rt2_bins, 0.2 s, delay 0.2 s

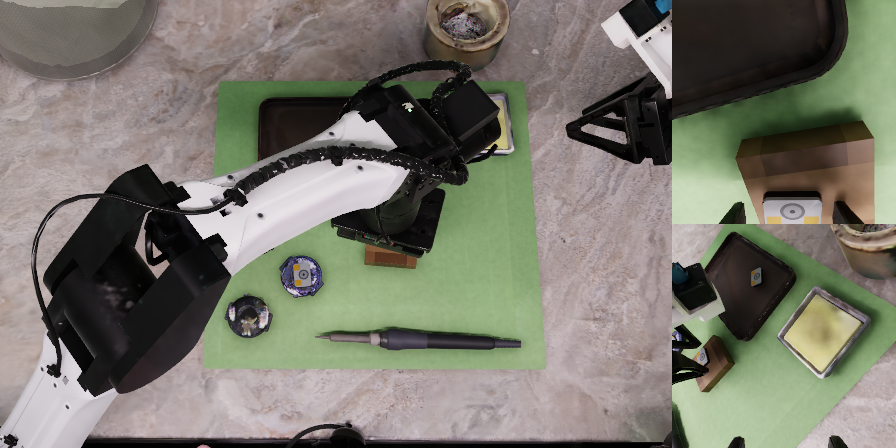R 354 -237 124, 19 76 -62, 64 -58 -51, 39. L 266 -38 30, -1 2 -100, -27 -96 -2, 45. Camera 0 5 859, 32 1 -95, 0 -100 -1

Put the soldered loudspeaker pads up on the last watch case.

0 128 128 128 128 128 129 146 128 128 128 128 128 128 136
